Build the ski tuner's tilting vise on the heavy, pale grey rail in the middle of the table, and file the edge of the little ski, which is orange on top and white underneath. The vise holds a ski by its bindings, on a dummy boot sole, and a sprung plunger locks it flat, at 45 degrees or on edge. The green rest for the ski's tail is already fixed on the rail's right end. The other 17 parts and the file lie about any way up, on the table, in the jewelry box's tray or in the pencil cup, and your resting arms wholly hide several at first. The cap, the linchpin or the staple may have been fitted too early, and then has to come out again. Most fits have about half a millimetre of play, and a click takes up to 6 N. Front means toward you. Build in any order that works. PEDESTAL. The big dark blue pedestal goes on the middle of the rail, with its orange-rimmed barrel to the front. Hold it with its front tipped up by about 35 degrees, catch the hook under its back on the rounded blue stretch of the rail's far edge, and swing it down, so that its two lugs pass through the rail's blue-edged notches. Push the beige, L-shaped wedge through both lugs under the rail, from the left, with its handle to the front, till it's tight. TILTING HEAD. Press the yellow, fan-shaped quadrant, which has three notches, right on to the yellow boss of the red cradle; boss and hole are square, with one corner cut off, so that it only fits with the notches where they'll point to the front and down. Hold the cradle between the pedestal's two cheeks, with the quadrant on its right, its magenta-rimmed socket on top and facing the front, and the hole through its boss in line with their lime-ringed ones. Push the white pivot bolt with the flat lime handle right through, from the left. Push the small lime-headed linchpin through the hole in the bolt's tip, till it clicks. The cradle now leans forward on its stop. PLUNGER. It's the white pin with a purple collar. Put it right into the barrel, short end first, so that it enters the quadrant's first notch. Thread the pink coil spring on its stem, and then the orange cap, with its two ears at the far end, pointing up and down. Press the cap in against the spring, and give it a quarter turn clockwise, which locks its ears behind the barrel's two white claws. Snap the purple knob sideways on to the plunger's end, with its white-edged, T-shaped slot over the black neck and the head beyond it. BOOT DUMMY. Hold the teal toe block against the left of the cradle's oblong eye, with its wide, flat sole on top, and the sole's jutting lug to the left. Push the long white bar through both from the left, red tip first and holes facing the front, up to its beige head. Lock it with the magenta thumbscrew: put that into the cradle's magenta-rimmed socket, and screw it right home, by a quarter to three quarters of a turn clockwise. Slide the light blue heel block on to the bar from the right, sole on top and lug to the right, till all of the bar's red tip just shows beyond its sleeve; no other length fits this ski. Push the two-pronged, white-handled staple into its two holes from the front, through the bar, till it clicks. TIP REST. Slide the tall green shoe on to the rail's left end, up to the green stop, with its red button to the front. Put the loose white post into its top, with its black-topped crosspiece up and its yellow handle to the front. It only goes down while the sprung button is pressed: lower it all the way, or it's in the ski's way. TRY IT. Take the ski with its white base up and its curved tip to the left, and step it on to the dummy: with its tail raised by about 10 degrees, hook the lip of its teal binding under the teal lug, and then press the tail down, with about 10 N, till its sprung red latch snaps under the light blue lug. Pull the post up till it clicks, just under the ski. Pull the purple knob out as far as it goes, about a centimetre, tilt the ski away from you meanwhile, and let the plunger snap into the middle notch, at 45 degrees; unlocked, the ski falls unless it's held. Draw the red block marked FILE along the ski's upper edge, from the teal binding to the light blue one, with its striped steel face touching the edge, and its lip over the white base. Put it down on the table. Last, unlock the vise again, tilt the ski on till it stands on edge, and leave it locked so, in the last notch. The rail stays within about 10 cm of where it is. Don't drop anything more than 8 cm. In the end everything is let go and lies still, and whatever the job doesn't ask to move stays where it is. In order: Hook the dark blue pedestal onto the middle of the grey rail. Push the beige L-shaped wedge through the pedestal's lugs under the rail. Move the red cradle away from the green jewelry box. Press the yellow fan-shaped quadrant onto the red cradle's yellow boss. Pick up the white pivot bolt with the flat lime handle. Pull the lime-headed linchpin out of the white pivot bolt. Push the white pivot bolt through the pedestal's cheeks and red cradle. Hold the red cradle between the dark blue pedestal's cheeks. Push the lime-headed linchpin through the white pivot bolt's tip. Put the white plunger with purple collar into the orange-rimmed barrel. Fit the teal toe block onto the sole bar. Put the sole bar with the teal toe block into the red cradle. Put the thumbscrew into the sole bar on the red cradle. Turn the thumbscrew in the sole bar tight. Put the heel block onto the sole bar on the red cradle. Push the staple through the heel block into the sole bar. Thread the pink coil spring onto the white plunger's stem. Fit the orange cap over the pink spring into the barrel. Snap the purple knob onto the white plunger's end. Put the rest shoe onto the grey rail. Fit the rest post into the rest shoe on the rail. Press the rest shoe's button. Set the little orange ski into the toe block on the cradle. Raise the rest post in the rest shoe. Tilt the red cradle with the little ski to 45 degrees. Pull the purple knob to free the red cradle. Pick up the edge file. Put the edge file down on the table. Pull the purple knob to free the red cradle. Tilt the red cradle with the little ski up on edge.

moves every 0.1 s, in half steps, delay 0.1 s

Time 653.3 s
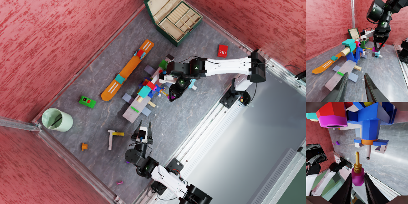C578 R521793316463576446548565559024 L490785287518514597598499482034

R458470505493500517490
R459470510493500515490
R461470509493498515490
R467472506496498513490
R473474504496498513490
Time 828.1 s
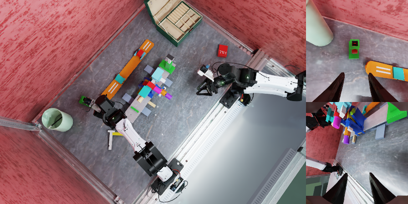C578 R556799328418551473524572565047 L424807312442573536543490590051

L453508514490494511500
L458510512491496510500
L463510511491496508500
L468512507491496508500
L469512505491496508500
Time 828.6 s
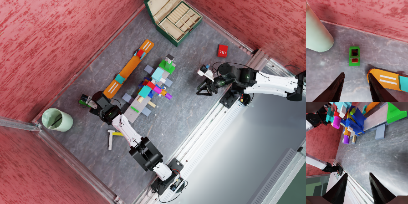C578 R556799328418551473524572565047 L418808315438572533542494591051

L471512505492496506500
L470510507492496506500
L473508506494498506500
L479508500492498504500
L484510497492498504500
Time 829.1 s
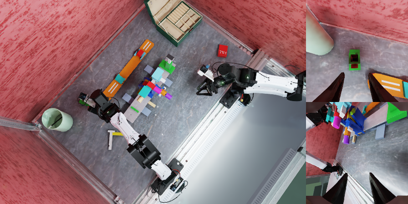C578 R556799328418551473524572565047 L416809317437571532541496591051

L484508497495498503500
L486508498495498503500
L485508500495498503500
L490508499
L494504500
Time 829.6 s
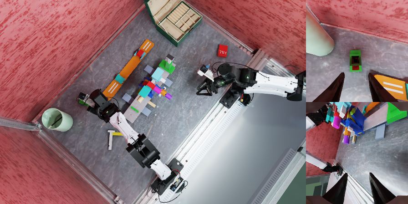C578 R556799328418551473524572565047 L414810317436571530541498591051

hold
hold
hold
hold
hold
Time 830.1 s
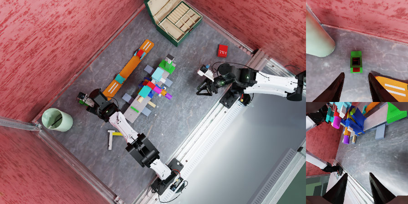C578 R556799328418551473524572565047 L414810316436571529540499591051

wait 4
L487518506500498500500
L475528513
L468536515500496500500
L468530513
L473518512
L475506511504498506500
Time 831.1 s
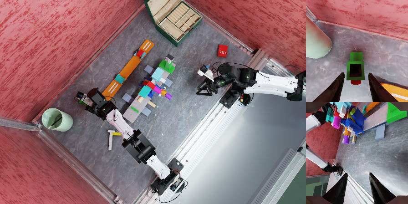C578 R556799328418551473524572565047 L410818318437573527539500592051

L480502510504498506500
L484498510504498506500
L482498509505498504500
L482500509505498504500
L480504508
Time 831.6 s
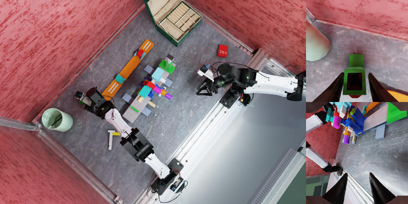C578 R556799328418551473524572565047 L407819320436572527539500592051

L483506507
L487504506
L489496507
L492492506
L492490506505500504500
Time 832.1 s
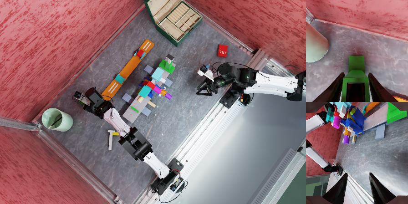C578 R556799328418551473524572565047 L406821320436572526538500592051

L494492506
L494492506
L494494504
L497494503
L499498504
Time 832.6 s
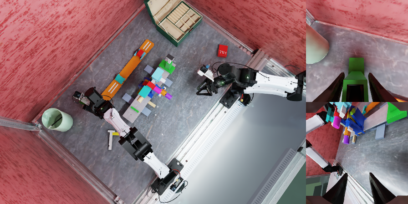C578 R556799328418551473524572565047 L405820320435571527538499593051

L499500502
hold
hold
L502500501500502500460
L502500501500502500460
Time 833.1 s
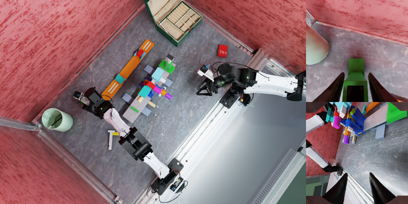C578 R556799328418551473524572565047 L405820320434570527538499593033

L502500501500502500467
L502502501500500500475
L502502501500500500475
L502502501500500500475
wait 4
R475486492494502500500 L503482497
R449472483485506500500 L505464497
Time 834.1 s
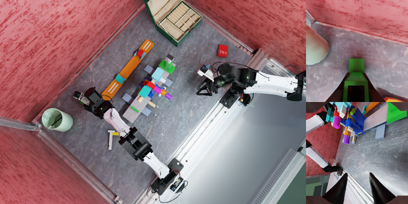C578 R556799328418551472524573564047 L405820320435570528538499592026

R425458478481508500500 L506444496
R434450489485510508500 L506442496
R428440487483514513500 L524434485500502500490
R425442478481514515500 L539426477
R414440466477512512500 L554418469503506503490
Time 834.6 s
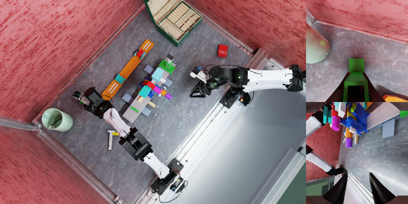C578 R545796323420551468528578556047 L407819318436572526538500592026

R430452477482512511500 L542422476505504504490
R430452475481514513500 L548428474504506506490
R429452465479514514500 L559440467505506504490
R419450451475512513500 L574448452503506503490
R433456466479510512500 L553444471506506506490
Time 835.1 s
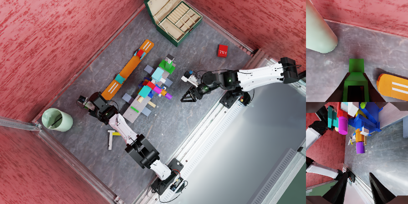C578 R533794314420549466531583546047 L418814309438574526540501592026

R438462463477512512500 L548436476510506509490
R437458454477512514500 L551440472510506509490
R428462437473510512500 L566448458506506506490
R443466454478510510500 L550450470508506507490
R448468454475512511500 L549448472510506507490
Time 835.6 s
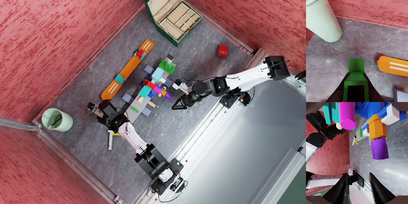C578 R522794304419545463533588535047 L429809301438574528542501591026

R448468445475512511500 L555454467508508507490
R441476428472510510500 L569460457506508506490
R451478449476510509500 L553458471506506506490
R458480449474510508500 L553462473506508506490
R460482441472510508500 L559470468506508506490
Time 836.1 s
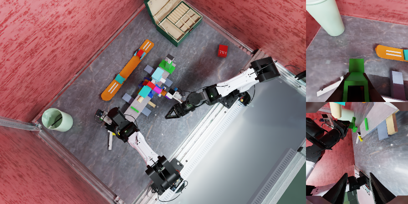C578 R515794293417540461533592522047 L439806294438572532545500589026

R456488423470510507500 L574480454503510503490
R465488440475508507500 L557474468505508504490
R471502453476512503500 L550480481505510504490
R474516458475516500500 L555498486503514503490
R475536448474518496500 L566514484502516501490
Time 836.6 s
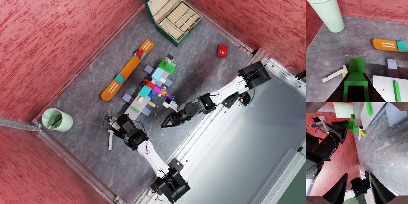C578 R510798281416535458535593509047 L450806287439571535550499587026

R478556470480522489500 L552510494504516501490
R480560498485528487500 L532500504507514504490
R479536514488528492500 L515492511508510507490
R473528531489530494500 L514488515506508506490
R471522539491530495500 L513484519507506504490
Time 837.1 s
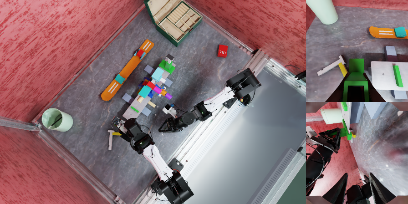C578 R509811279415541466544590498047 L458811286443573539556500583026

R471522545493530496500 L513484519507506504490
R476516534495524496500 L508486513507504504490
R476512536496522499500 L504486508505502504490
R476510534496520499500 L503488503
R478512535498520499500 L503490503
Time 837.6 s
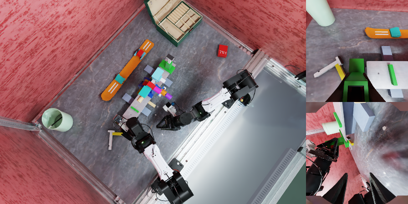C578 R506814284413543475546588490047 L459810288443572541558499581026

R479510533498518499500 L503490503
R483508528498516499500 L504490501
R481508525498516499500 L502490501
R483508526498516499500 L502490501
R483510526499514497500 L500490500
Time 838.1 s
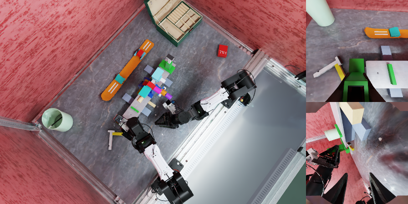C578 R504816288412544481546587486047 L459810288444571542558499581026

R486510523501512498500 L500494500
R488508519501510498500
R491510514501508498500
R492510512501508498500
R492510512503506499500
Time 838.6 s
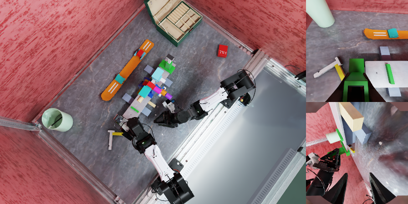C578 R503816289412543483546587483047 L459809288443571542559499581026

R492508512503506499500
R495506509
R496502505
hold
R500504500
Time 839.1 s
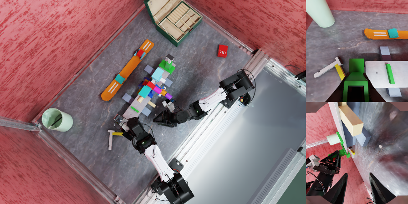C578 R502816291411544485546587483047 L459809288443570542558499581026

R502504501
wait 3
L503500505
L506500508
L507500511
L505500510
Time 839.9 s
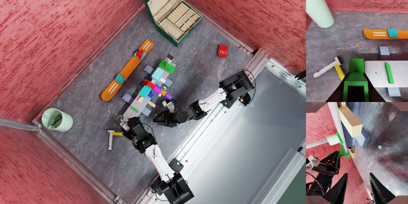C578 R502817291411544486546587483047 L460809289443570543559499581026

L501500509
L501502509
L501502511
L502502513
L504502514
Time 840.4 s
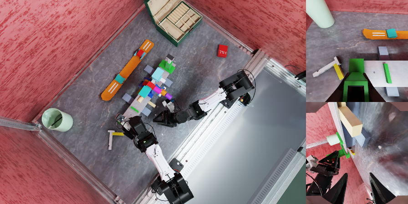C578 R502817291411544486546587483047 L461809290442570542558499581026

L505502516
L504502514
L504502514
L502502513
L502502513
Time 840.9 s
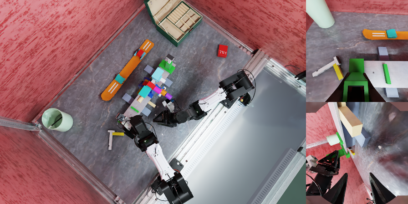C578 R502817291411544486546587483047 L461809290441569542557500582026

L502502513
L503502511
L501500509
L503500505
L503500503
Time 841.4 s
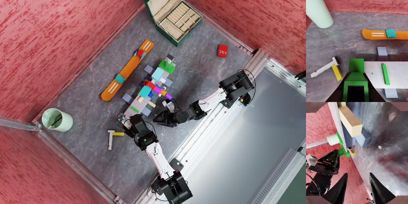C578 R502817291411544486546587483047 L461809291442570542558500581026

hold
L504500506
L506500508
L504500508
L504500506
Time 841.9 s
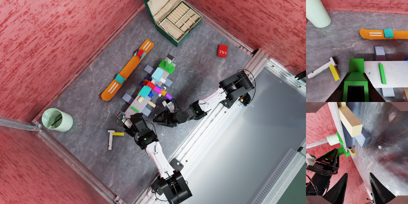C578 R502817291411544486546587483047 L463809293444570543559498580026

L504500506
L504500506
L503500503499496504490
L503500503499494504490
L501500503499496504490
